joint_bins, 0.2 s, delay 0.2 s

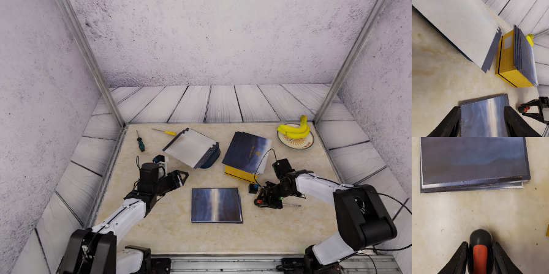R joints 14 90 45 -35 -28 -69, 247 -163 27, 3 48 -87, 100 -8 -1, 30. L joints -9 70 29 5 27 -36, 318 176 120, 64 -56 -52, -8 -73 68, 49. Camera -130 58 880, 66 1 -75, 0 -100 -2

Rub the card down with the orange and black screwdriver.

128 128 128 128 128 127 0 143 147 125 157 133 91 147
